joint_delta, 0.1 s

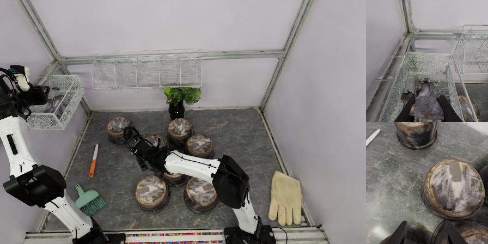R joints 59 115 94 -30 20 18, 320 117 141, 60 33 -73, 52 -85 5, 50. L joints 32 110 130 -42 30 11, 493 511 418, 94 -2 -33, -2 -100 1, 32. Camera -135 -46 893, 66 -1 -76, -5 -100 -2

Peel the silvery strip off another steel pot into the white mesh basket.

R504502505507528509501 L499523512458495520468
